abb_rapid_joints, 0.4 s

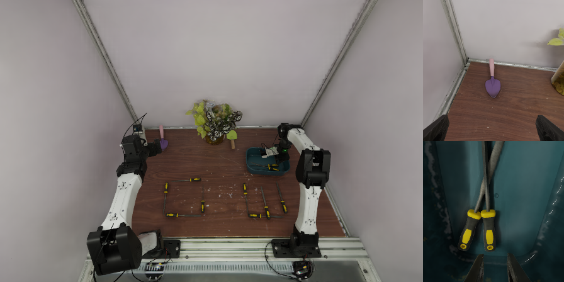R joints -3 131 112 -74 0 -89, 433 -323 50, -6 2 -100, 100 -6 -6, 27. L joints 8 71 59 -13 0 0, 400 365 275, 89 13 -44, 14 -99 1, 93. Camera -126 50 897, 65 1 -76, 0 -100 -2
T_ROB_R: MoveAbsJ [-3.4,131.0,112.0,-74.4,-0.2,-89.4], vmax, fine, tool0;
T_ROB_R: g_MoveTo 26.8;
T_ROB_L: MoveAbsJ [8.2,70.7,58.7,-13.4,0.4,0.3], vmax, fine, tool0;
T_ROB_L: g_MoveTo 92.6;

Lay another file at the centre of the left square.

T_ROB_R: MoveAbsJ [-3.2,133.7,111.0,-73.8,0.9,-90.1], vmax, fine, tool0;
T_ROB_R: g_MoveTo 26.4;
